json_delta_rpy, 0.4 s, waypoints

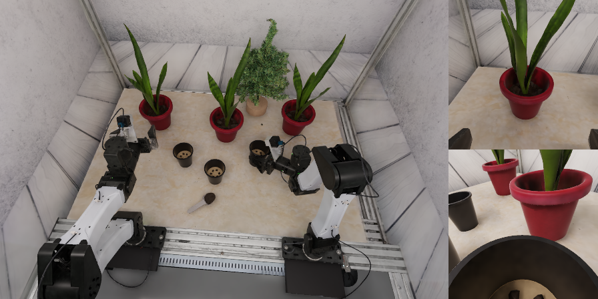R 335 -108 92, 51 84 -20, 83 -54 -13, 71. L 316 324 223, 98 8 -17, 8 -100 4, 95. Camera -174 -5 881, 55 3 -84, 7 -100 1

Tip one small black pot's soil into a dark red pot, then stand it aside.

{"right": {"position": {"x": 69.0, "y": -66.1, "z": 59.2}, "rotation": {"roll": 20.2, "pitch": 30.1, "yaw": -20.6}, "grip": 0.55}}
